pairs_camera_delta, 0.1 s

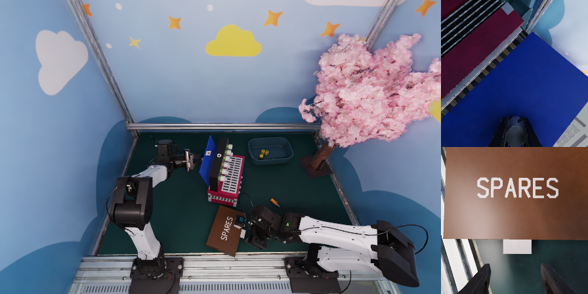R 120 363 801, -44 46 77, 32 -72 62, 56. L -74 55 892, 95 -8 31, -7 -100 -7, 16. Camera 903, 1 -65 -76

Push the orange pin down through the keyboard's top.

R: position x=+13 y=-16 z=-9 rotation rx=-3.0 ry=+5.9 rz=+0.7 | L: position x=+9 y=+0 z=+2 rotation rx=+0.0 ry=+0.9 rz=+1.0 grip=-16
